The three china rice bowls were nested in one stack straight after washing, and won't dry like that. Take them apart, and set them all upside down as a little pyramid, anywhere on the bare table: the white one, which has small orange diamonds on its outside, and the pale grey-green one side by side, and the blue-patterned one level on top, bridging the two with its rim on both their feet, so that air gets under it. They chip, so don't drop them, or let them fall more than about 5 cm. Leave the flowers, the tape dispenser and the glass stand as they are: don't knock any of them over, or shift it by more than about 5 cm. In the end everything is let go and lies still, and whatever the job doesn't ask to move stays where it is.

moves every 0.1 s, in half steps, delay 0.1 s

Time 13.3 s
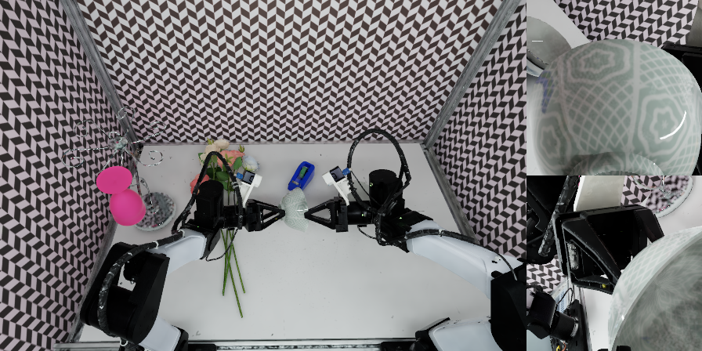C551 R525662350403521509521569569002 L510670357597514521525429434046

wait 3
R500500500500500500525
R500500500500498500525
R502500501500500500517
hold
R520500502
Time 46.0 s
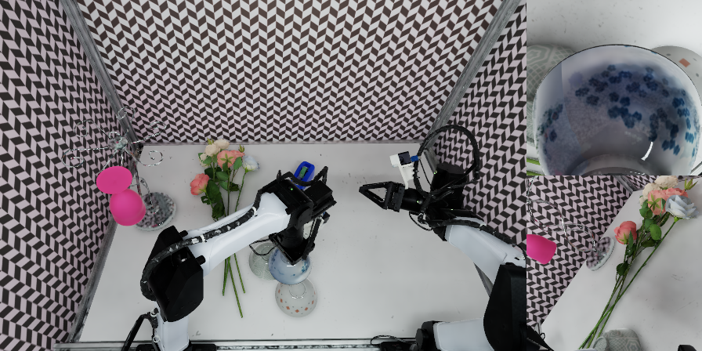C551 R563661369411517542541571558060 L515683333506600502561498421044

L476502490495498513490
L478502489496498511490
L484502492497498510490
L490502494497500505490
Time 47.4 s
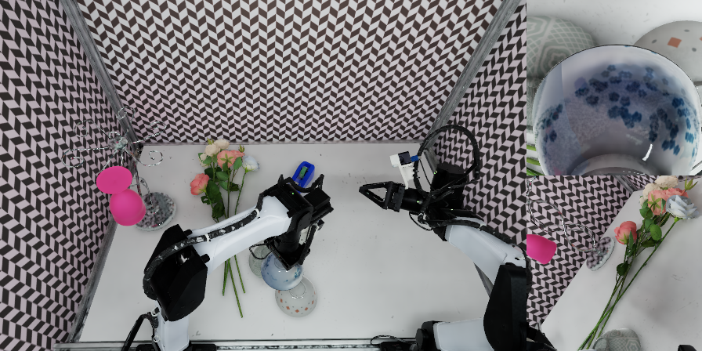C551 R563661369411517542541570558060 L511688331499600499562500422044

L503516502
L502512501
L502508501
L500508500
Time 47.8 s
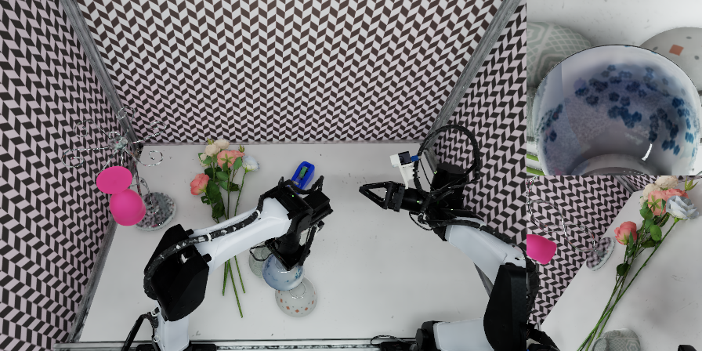C551 R563661369411517542541570558060 L512690332499600500562500422044

L498508499
L498508499
L498504499
hold
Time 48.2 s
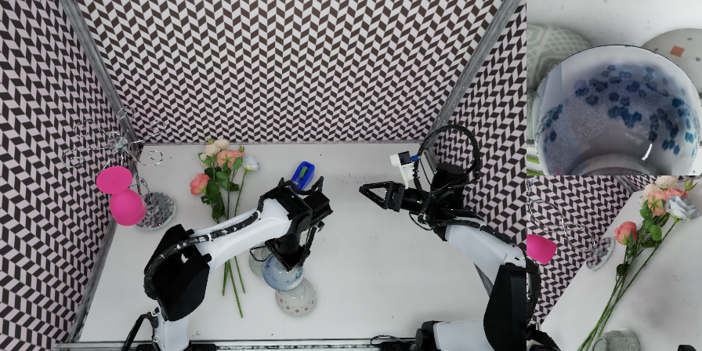C551 R563661369411517542541570558060 L512690332499600500562500421044

hold
L500500500500500500531
L500500500500500500531
L500500500500500500527
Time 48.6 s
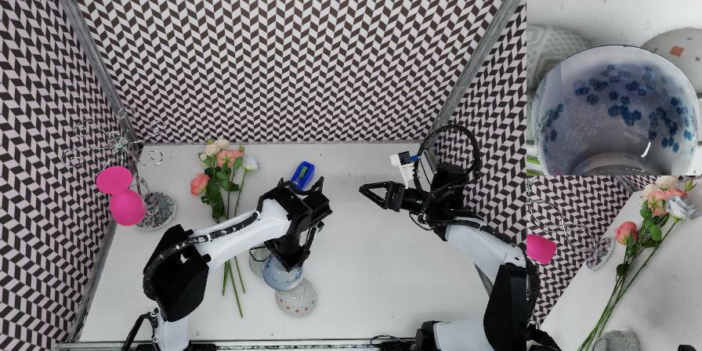C551 R563661369411517542541570558060 L512690332500600500561500421060

hold
L497476501
L498458499
L486432492510500487500
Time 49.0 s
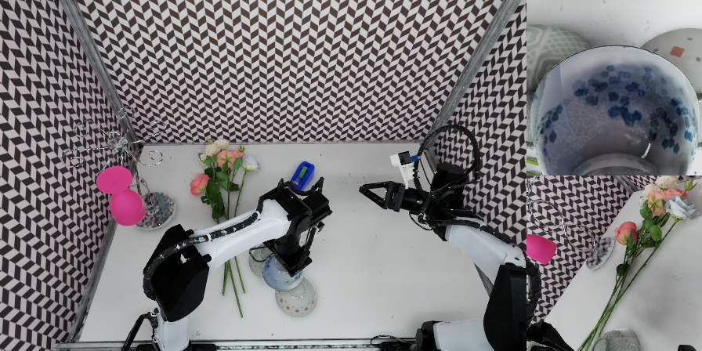C551 R563661369411517542541570558060 L512690331500600500561500421074

L477414484521500473500
L460408469531500460500
L459408468540498449500
L471424478539498451500
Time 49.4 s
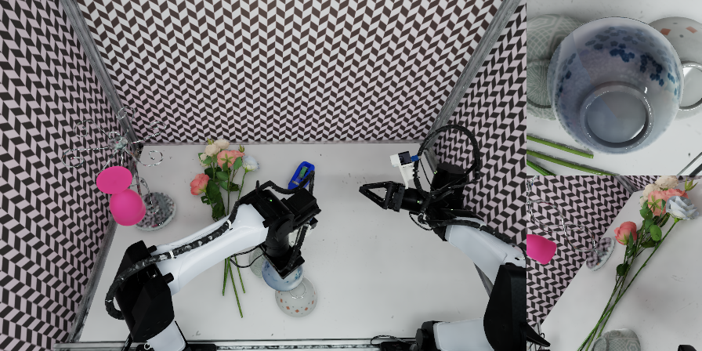C551 R563661369411517542541570558060 L506679327512599509561500421074

L484440488535498453500
L500458500528498465500
L505470503521498473500
L513478510513500482500
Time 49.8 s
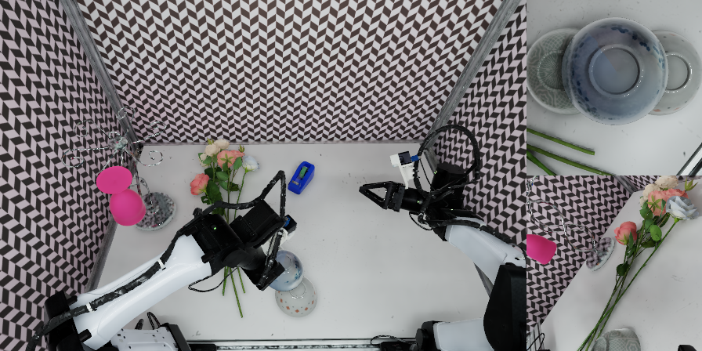C551 R563661369411517542541570558060 L500672323530592523561500421074

L514484511510498487500
L514486511507500492500
L512488507506500494500
L509488508506498494500
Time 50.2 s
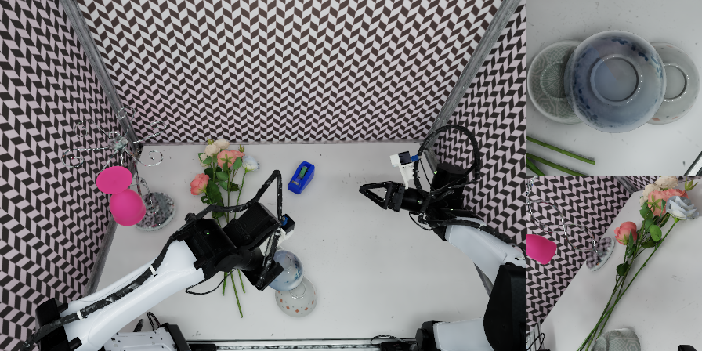C551 R563661369411517542541570558060 L500670323535590527562500421074

L510488506506498494500
L509490505503500495500
L505492503
L503492502
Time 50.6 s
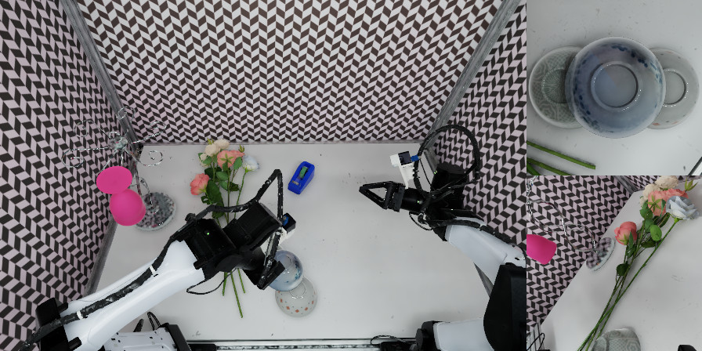C551 R563661369411517542541570558060 L501670324536589528561500421074

L502494501
L502494501
L502494501
L502494501
L502494501
L502494501
L502496501
hold
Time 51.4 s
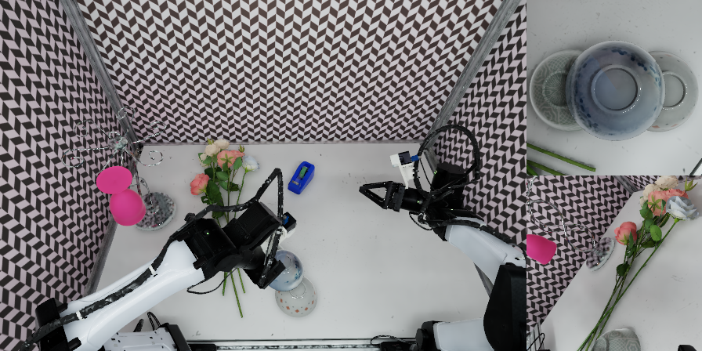C551 R563661369411517542541570558060 L501669324537588529561500421074

hold
hold
hold
hold
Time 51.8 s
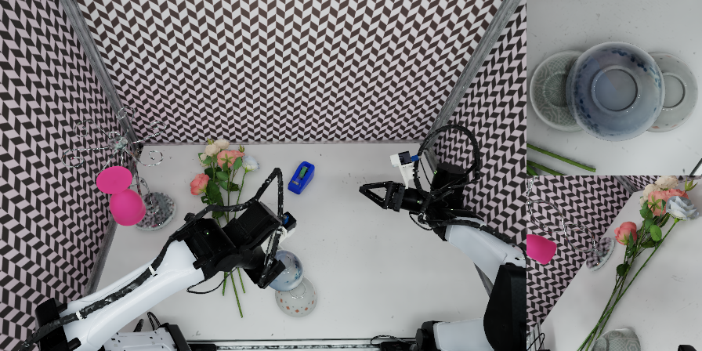C551 R563661369411517542541570558060 L501669324537588529561500421074

hold
hold
hold
hold
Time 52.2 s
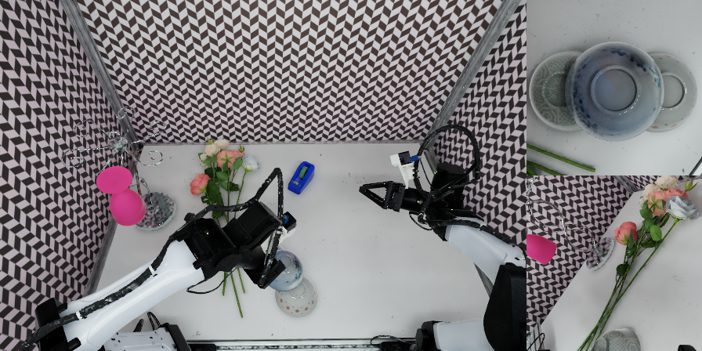C551 R563661369411517542541570558060 L501669324537588529561500421074

hold
hold
hold
hold
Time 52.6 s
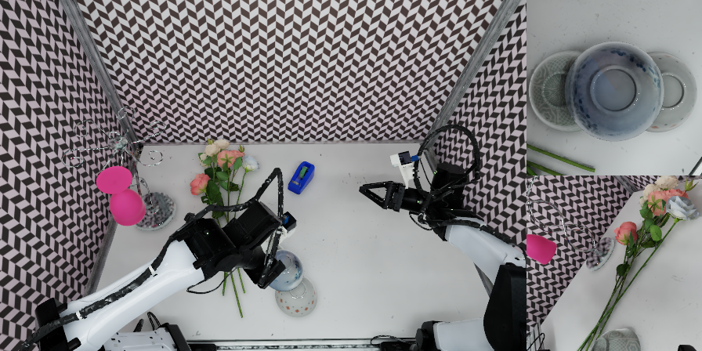C551 R563661369411517542541570558060 L501669324537588529561500421074

done
